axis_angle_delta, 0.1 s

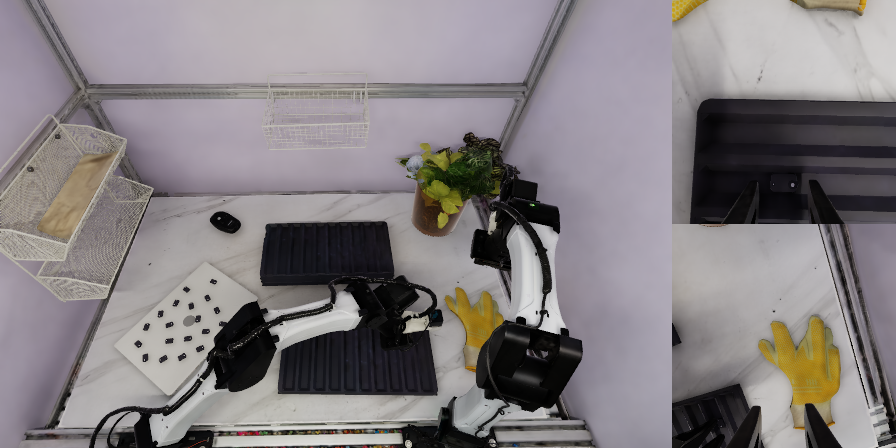R 331 -410 213, 28 -9 -96, -30 -95 0, 28. L 223 -238 37, -1 -51 -86, -100 3 -1, 28. Camera -121 -55 905, 63 -2 -77, -2 -100 0

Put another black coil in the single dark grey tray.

right position: 0.0 0.0 0.0; rotation: -0.16 0.37 -0.92 0.1; gripper: 2.7
left position: 0.4 0.4 5.9; rotation: -0.90 -0.39 0.21 6.4; gripper: 3.3
